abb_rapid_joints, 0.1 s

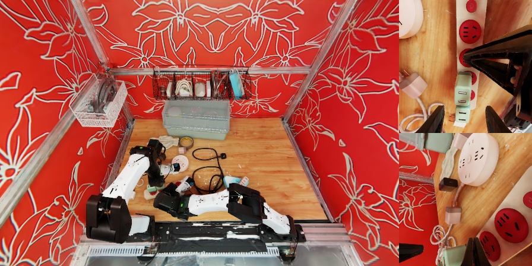R joints 82 133 93 -9 50 110, 209 217 63, 81 30 -50, -31 -50 -81, 0. L joints -8 76 58 -72 2 65, 206 268 119, 0 -5 -100, -95 -30 2, 50. Camera -128 63 883, 64 1 -77, 0 -100 -1
T_ROB_R: MoveAbsJ [81.9,133.5,93.3,-9.1,49.6,110.5], vmax, fine, tool0;
T_ROB_R: g_MoveTo 0.0;
T_ROB_L: MoveAbsJ [-7.8,75.6,57.9,-71.6,2.4,64.6], vmax, fine, tool0;
T_ROB_L: g_MoveTo 49.7;

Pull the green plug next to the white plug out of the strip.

T_ROB_R: MoveAbsJ [81.9,134.0,91.8,-7.1,49.9,110.4], vmax, fine, tool0;
T_ROB_L: MoveAbsJ [-9.4,77.0,57.6,-70.8,-0.5,64.5], vmax, fine, tool0;
T_ROB_L: g_MoveTo 49.5;
